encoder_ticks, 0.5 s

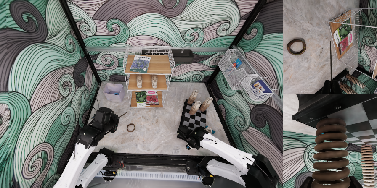R joints 43 67 38 -71 52 -79, 186 -311 125, 47 -65 -60, 80 60 -2, 48. L joints -16 41 56 -61 0 -91, 204 246 246, 67 -19 -71, 69 -19 70, 3. Camera -101 60 897, 61 7 -79, 8 -100 -2
2539,2816,2479,1243,2643,1147,48,1862,2519,2688,1358,2043,1012,3

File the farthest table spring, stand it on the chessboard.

2539,2813,2478,1243,2642,1145,66,1862,2519,2688,1358,2043,1012,0
